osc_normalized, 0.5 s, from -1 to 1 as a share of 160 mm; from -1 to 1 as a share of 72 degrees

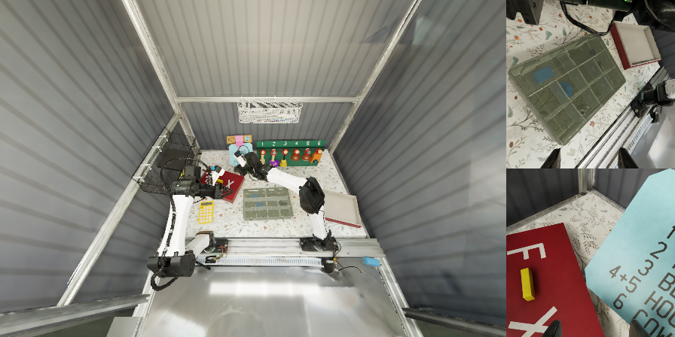R 421 147 202, 60 64 -48, 75 -66 5, 45. L 195 178 278, 27 -77 -58, -51 -62 59, 40. Camera -147 49 897, 61 1 -79, -1 -100 -2

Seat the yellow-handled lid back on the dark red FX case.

[-0.054, 0.309, -0.150, -0.015, 0.028, 0.083, 0.06, 0.000, 0.000, 0.000, 0.000, 0.000, 0.000, 0.15]
